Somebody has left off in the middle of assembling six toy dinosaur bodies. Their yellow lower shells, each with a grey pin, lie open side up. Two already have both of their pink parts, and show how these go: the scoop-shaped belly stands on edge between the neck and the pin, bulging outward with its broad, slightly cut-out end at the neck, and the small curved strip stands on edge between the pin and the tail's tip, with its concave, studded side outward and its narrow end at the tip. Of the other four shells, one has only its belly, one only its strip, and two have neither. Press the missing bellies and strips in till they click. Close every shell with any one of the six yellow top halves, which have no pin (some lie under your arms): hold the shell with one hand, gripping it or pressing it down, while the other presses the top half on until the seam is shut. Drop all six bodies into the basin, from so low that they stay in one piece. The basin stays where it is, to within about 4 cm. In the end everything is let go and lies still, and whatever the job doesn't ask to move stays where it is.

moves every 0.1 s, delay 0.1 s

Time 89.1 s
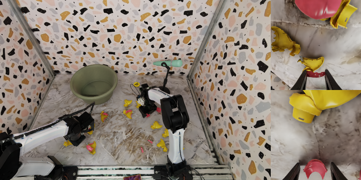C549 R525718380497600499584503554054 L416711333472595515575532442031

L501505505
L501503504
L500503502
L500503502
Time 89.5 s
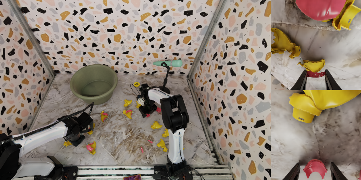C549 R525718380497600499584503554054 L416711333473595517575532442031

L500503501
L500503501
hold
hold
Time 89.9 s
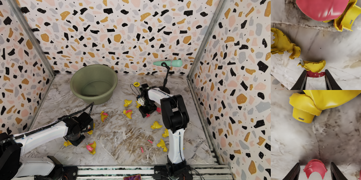C549 R525718380497600499584503554054 L416712334472595516576532443031

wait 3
L501501501
L502502503
L501504504
L501505504500500501490
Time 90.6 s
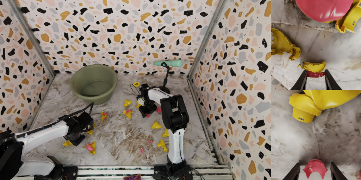C549 R525718380497600499584503554054 L416713334472595515576532443031

L501506505
L500508505499500501490
L500508505499500501490
L499509505499499502490
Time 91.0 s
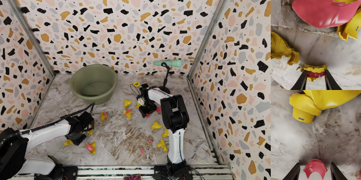C549 R525718380497600499584503554054 L416715335471595514576532443031

L498509503499499502490
L497510502498499502490
L496508501
L495509499498499502490
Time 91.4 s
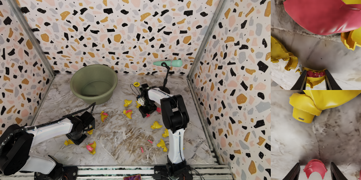C549 R525718380497600499584503554054 L415717336470595512576531443031

L496509497
L496509497
L497508497
L497509496
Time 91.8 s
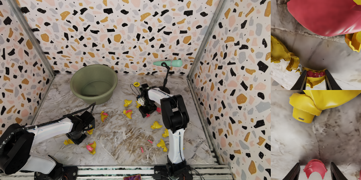C549 R525718380497600499584503554054 L415717336469594512575532443031

L497509496
L498509496
L498508496
L498508496
L498508496
L498508496
L498508496
L498508496
L498508496
L499505498
L500502499
R500500500500500500460 L500502499498499501514
R501500500500500500460 L500502500499499500505
R500500500500500500465 L500502500
R500501500500500500465 L500502498
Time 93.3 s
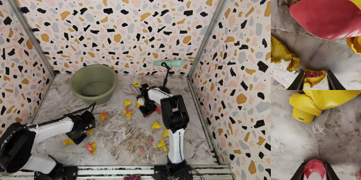C549 R525718380497600499584503554036 L415717337468594511575532443037

R500500500500500500465 L501501498
L501501498
L500502498
R500497497498500500490 L500500496
R500493493497500500490 L499499494498499500500
R493485493496500504490 L500495493498499501510
R486477494496500508490 L500492492498499501510
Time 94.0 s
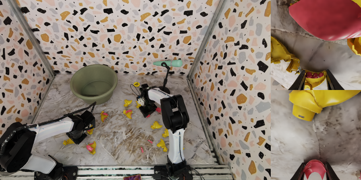C549 R525718379498600497584503554036 L415717337468594511576532443038

R465470490495499519490 L503488492498499500505
R448468484493498527490 L505483494
R428469472488497537490 L514478500501503496500
R414470465484495543490 L522475506503506492500
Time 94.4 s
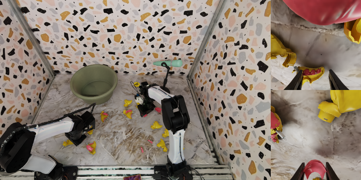C549 R516712377482598492582520554036 L415716334468594507576530442045

R407471460479495546490 L539471513507513484512
R405470459476494548490 L553467518510519477512
R410476459475494544490 L570459524516528470507
R415483461474494540490 L582454530520534465500
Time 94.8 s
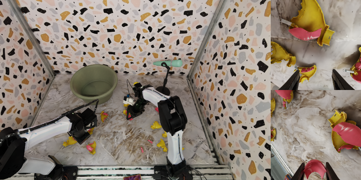C549 R491705365447580473563559551036 L426709337484597516573523435056

R434489469478495531490 L586451531524538464500
R450492477482496523490 L587448532527540464500
R471492488488498516490 L579453530527536468500
R483493496493499511490 L572458528526532472500
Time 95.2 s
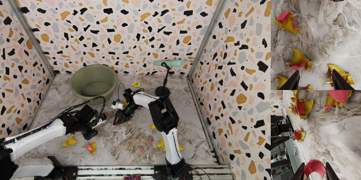C549 R472703355431558456542581541036 L447699343522592531554515417056

R490494500496500508490 L556473523520523479500
R492496501497500506490 L543486518515516486500
R493497501497500505490 L529495513510510491500
R494498501497500504490 L522497509507507494500
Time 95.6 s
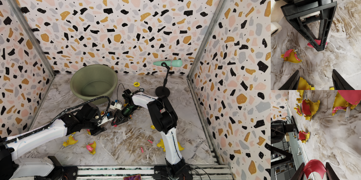C549 R470702354429553454538584538036 L460695349543582537539519410056

R495499502498500503490 L516492507506505494500
R497499501 L514489506506504494500
L512488505506504495500
L511489505505503495500
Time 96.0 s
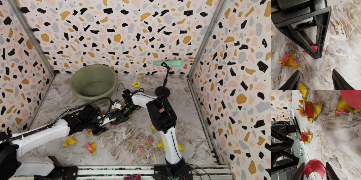C549 R469701354427550453536586536036 L462696349545581536537520409056

L511489505505503496500
L511489505505503496500
L509490504505503496500
L507492504504502497500
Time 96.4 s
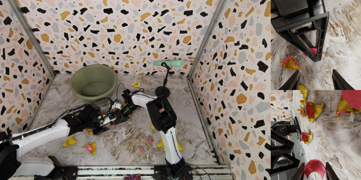C549 R469701354427550453535586536036 L464695350547580537536521409056

L504494503502501498500
L502496501
L501497500
L501497500
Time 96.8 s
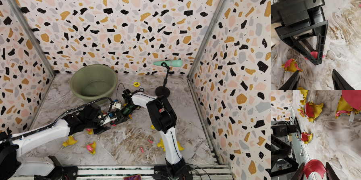C549 R469701354427550453535586536036 L465694351549578538535522409057

L500497500
L500497501
L500497501
L500498501
L500497501
L500497501
L500498501
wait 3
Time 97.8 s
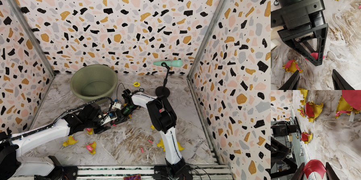C549 R469701354427550453535586536036 L465694351550578539535522409057

L503501502501501497500
L507500506502502494500
L509506509502502494500
L507515512501500496500
L506523510
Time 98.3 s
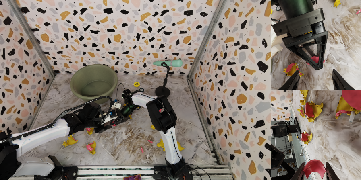C549 R469701354427550453535586536036 L468692352554574539535522409057

L505527508
L505525505498500501500
L505523504
L503520502
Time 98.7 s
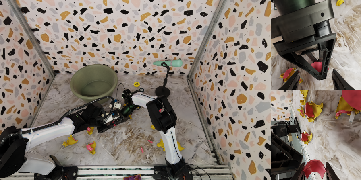C549 R469701354427550453535586536036 L470697355554575539535522409057

L501517500
L500515499
L499515497
L498515497
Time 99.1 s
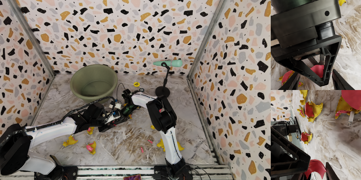C549 R469701354427550453535586537036 L471698356555574539535522409057

L497515497497500502500
L497514497497500502500
L497514496497500502500
L498512496
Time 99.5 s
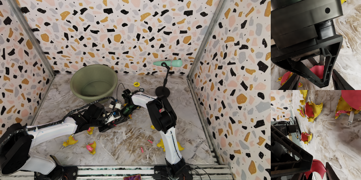C549 R469701354427550453536586537036 L471699356554575538535521409057

L498508497
L500503500
hold
hold
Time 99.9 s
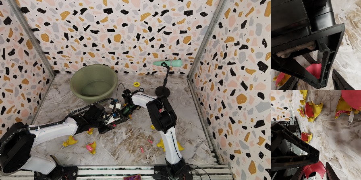C549 R469701354427550453536586537036 L470702355553576537535520408057

hold
hold
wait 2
L500500500500500500460
L500500500500500500460
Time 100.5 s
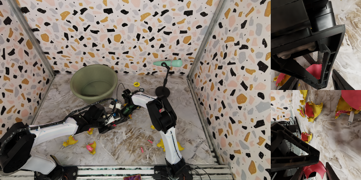C549 R469701354427550453536586536036 L470702355553576537535520409050

L500499500500500500460
L500500500500500500460
L500500500500500500460
hold
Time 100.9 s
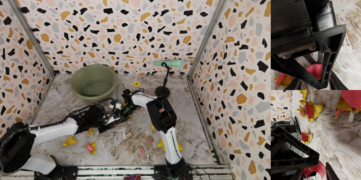C549 R469701354427550453536586536036 L470702355553576537535521409044

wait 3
R500500500500500501514
R500500500500500501513
R500500500500500501512
hold
hold
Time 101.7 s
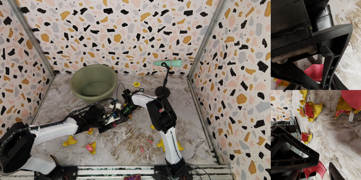C549 R469701354427550453536586537048 L470702355553576537535520409044

hold
R506499498499499499500
R511497497499498498500
R522495504503496497500 L497503498499500501490
R531493514507496496500 L493506495498499502490
R548497525517494493500 L481510488493496507490
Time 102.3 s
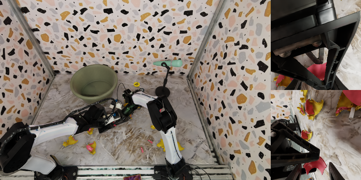C549 R471700355428551452535585539048 L470702355553576537535520409044

R563504529524492488500 L469513481488494512490
R580510530530488482506 L450499481484487517490
R590508532536485478506 L435482484483481520490
R596503533538481475500 L422467492482475522490
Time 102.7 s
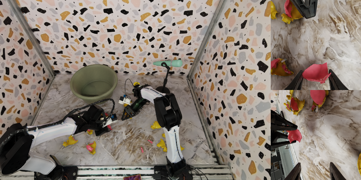C549 R489703366436567462540571557052 L462705350543585530539513409044

R599502533538479471500 L415463494481472524490
R601506530532478467500 L406479491475470526490
R602510528527478464500 L402493486471470528490
R597510527521480464500 L402514484468472526490
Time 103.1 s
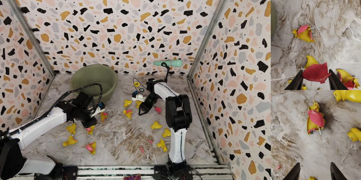C549 R517704378459590483542535584053 L440693355520594526562508422044

R592507526517482465500 L406525483467473524490
R572503519512486472500 L421530482470478518490
R555500514508490478500 L436528483475483514490
R534498507504494485500 L460517484483492509490
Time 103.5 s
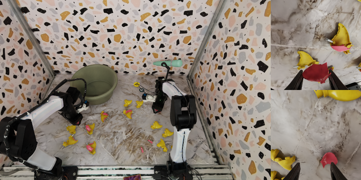C549 R541708385487599494535510593053 L414702355498600500583501444044

R520497503502496490500 L475508485489497507490
R513496501501498494500 L487501486492501505490
R510496500501499495500 L491499486493502504490
R509496500501500496500 L491499486493502504490
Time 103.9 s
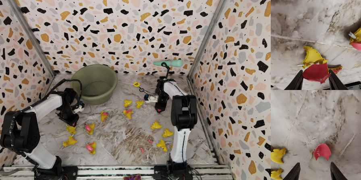C549 R545708386495600496532506595053 L407706354495600493586501450044

R508496500501500496500 L491499486493501504490
R507496500 L491499486493501504490
R505496500 L491499486493501504490
R503496500 L492499487494501503490
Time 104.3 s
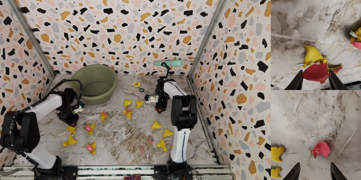C549 R547708387498600496531504595053 L407706354494599492586501449044

R501497500 L495499490495501502490
R500497499 L497499493497501501490
R499497499 L499500496
R499497499
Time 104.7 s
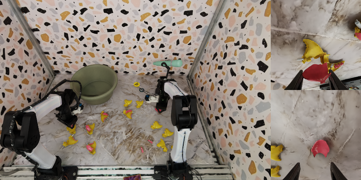C549 R548708387499600496531504595053 L405705351491599487586501448044

R499498499
hold
hold
hold
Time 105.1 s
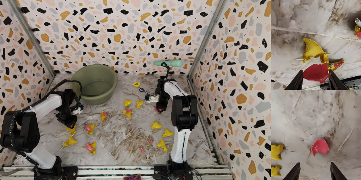C549 R548708387499600497531503595053 L405705351491599487586501448044

R498505505501501501500 L502502506505501498490
R497509511502502501500 L503503511510503495490
R495517515 L501503508514503494490
R494526517 L499501506518503493490
R495532512499501501500 L499500504516502494490
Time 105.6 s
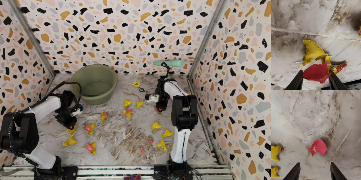C549 R548707388498600499531502595053 L404708350492599490585501447044

R495534506 L499502505513501495490
R496528502 L501503507508501496490
R496523499497501501500 L502503507505501497490
R497520498497501500500 L504500509505501497490
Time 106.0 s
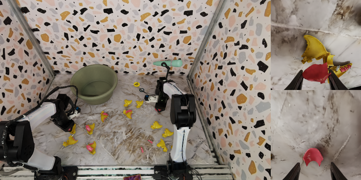C549 R547713390498600500532501595053 L402709348495600499585503447044

R496519498496501500500 L505499508505501497490
R496518498496501501500 L504499507504500497490
R497517497496502501500 L504499506504500497490
R497516498497502501500 L504499506504500497490
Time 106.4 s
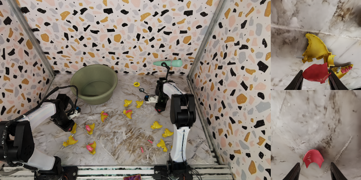C549 R547714390498600499532502595053 L402709349495600500584504447044

R497513498 L505499506504500497490
R498509498 L504498505503500498490
R499505498 L503498504503500499490
R499502499 L502497503
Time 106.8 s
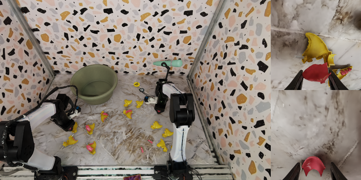C549 R547717390498600497533503594053 L403710350497600501585503447044

L501498501
hold
hold
hold
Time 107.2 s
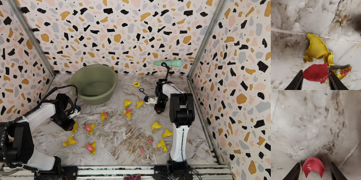C549 R547718390497600497534504594053 L403709351498600503585504447044

hold
L499501500
L499502500
L498504499498500501490
L497507498
L496509499497500501490
L495511499496500502490
L494512500495500502490
L492513500496500502490
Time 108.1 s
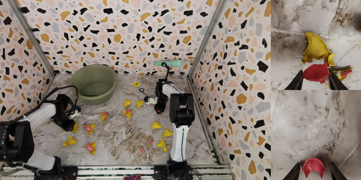C549 R547718390497600497534504594053 L403711350498600502585503447044

L492514499496500501490
L493514497496500501490
L494513496496500501490
L495511495496500501490
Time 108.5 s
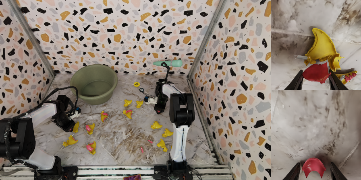C549 R547718390497600497534504594053 L402713350498600500585502447044

L495508497497500502490
L495506498
L496505498
L496505498
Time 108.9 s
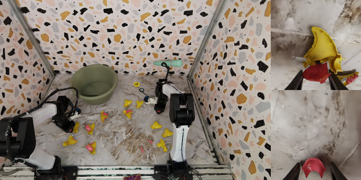C549 R547718390497600497534504594053 L402715350498600499585501447044

L496505497
L496505497
L496504498
L496504498
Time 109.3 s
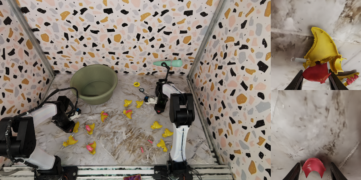C549 R547718390497600497534504594053 L402715349498600498585501447044

L497504498
L497504498
L497504498
L497503498
L497504498
L497504498
L497503498
L497503498
L498502499499500501490
L500500500500500500490
L501497496498499500490
L501494493496499500490
L503485494496499500490
L505476496496499501490
L508470506499499501490
L510467514502500501490
L509475510
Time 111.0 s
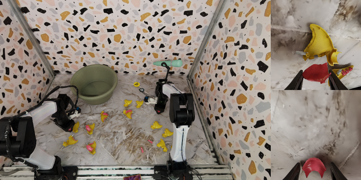C549 R547718390497600497534504594053 L402710350497600495585500447044

L506485504
L503492498
L502493499
L503493501
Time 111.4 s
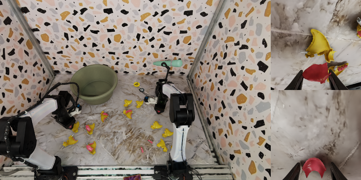C549 R547718390497600497534504594053 L404707351497600496584501446044

L503493502
L502494503
L501495503
L501497501
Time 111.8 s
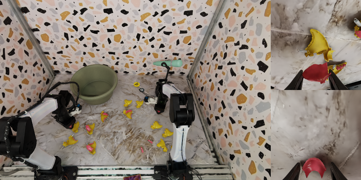C549 R547718390497600497534504594053 L404706351496600495585500447044

L501498501
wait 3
L502500505503505500490
L503501509506509500490
L507503511507514500490
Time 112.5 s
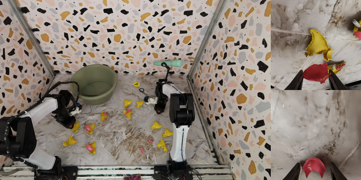C549 R547718390497600497534504594053 L405706352496600496584501446044

L509504511508517501490
L508508506505516501490
L505512501502513501490
L500512499500508501490
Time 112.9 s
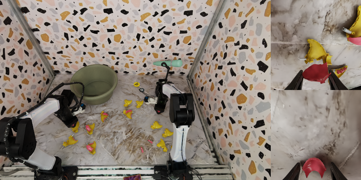C549 R547718390497600497534504594053 L407706354496600502576504436044

L499512498499505501490
L498510498498503501490
L499509497498502501490
L499509497498502501490
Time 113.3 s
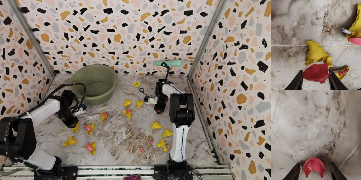C549 R547718390497600497534504594053 L408707355496600503574505433044

L499509497
L499509497
L499508497
L499505498
L500502499
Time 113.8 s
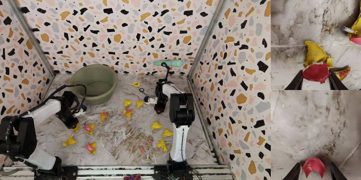C549 R547718390497600497534504594053 L407709354495600502573505432044

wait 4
L499501500
L499502501
L497504500499500500490
L496506500498500501490
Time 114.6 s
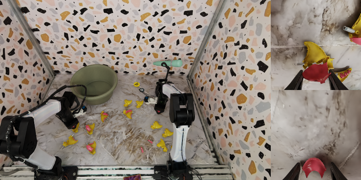C549 R547718390497600497534504594053 L407709354495600502573505431044

L496508500497500501490
L495509501497500501490
L494509501
L494509501498499501490
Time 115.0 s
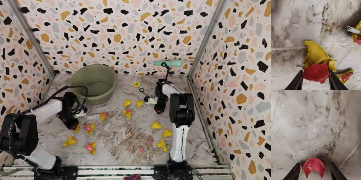C549 R547718390497600497534504594053 L407712354494600499572503430044

L494510499
L494511498498498501490
L495510497498498500490
L495510496497498500490
